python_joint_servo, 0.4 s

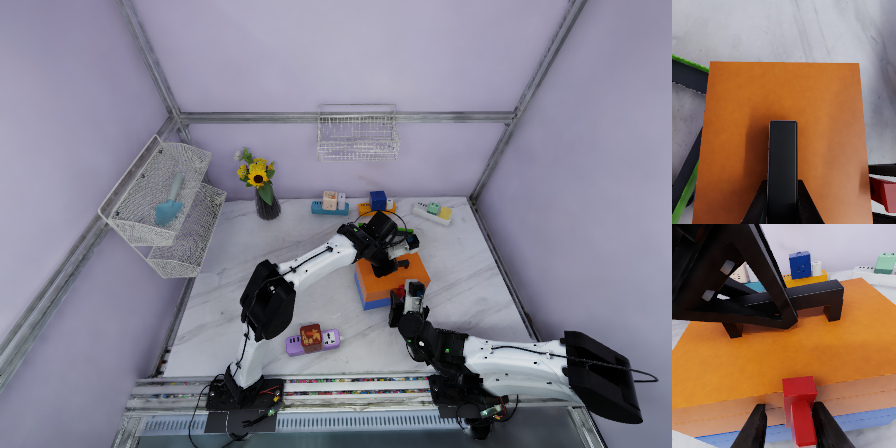R joints 65 60 14 17 53 32, 228 -130 121, 95 13 -30, 10 -99 -12, 33. L joints -48 118 104 -44 17 25, 305 -121 153, 13 -58 -81, -98 -19 -2, 16. Camera -128 63 874, 64 -1 -77, -2 -100 0
right.servo_j([1.133, 1.048, 0.246, 0.289, 0.930, 0.555])
right.gripper.move(0.033)
left.servo_j([-0.846, 2.055, 1.813, -0.761, 0.294, 0.440])
left.gripper.move(0.016)

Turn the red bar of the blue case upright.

right.servo_j([1.290, 0.889, 0.271, -0.133, 0.963, 0.744])
right.gripper.move(0.040)
left.servo_j([-0.843, 2.066, 1.833, -0.785, 0.321, 0.435])
left.gripper.move(0.000)
